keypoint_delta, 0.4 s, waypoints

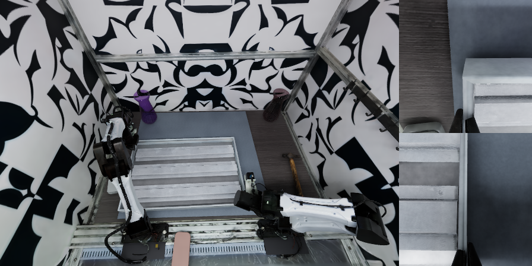R 225 824 248, -2 85 53, 100 0 5, 2. L -377 827 504, 0 100 -3, 100 0 4, 2. Camera 880, 0 80 60, 100 0 0

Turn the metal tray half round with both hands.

R499498501504495506495495506 L499490498493500507502499507
